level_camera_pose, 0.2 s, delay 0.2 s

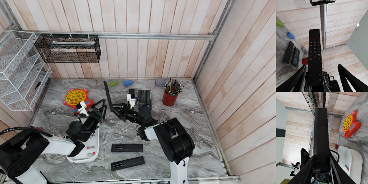R -111 681 457, -93 -12 36, -6 98 17, 41. L -154 658 460, 45 -20 87, 7 -96 -26, 81. Camera 879, 3 77 64, 100 -3 0
R472670364407488536494598517041 L462664365545480587507404474081

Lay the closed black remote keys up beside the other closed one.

R473666364408484536492597524027 L462665365545481587507403475082
